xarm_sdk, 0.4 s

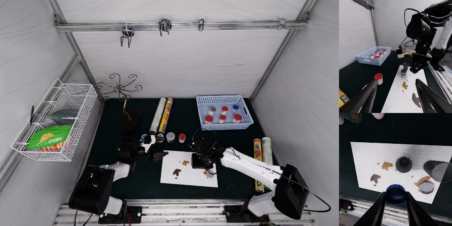R 213 -77 92, 16 19 -97, -2 -98 -20, 38. L 275 93 183, 23 -97 0, -97 -23 -1, 80. Camera -83 62 905, 62 0 -78, -1 -100 -1
right.set_servo_cartesian([213.1, -76.7, 91.7, -168.4, -8.6, -2.7])
right.set_gripper_position(349)
left.set_servo_cartesian([275.5, 92.8, 182.7, -106.9, -89.3, -149.6])
left.set_gripper_position(725)

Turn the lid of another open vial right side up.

right.set_servo_cartesian([247.8, -15.6, 147.6, -127.8, -2.6, -1.5])
right.set_gripper_position(256)
left.set_servo_cartesian([269.0, 91.1, 178.4, -246.1, -89.4, -11.3])
left.set_gripper_position(727)
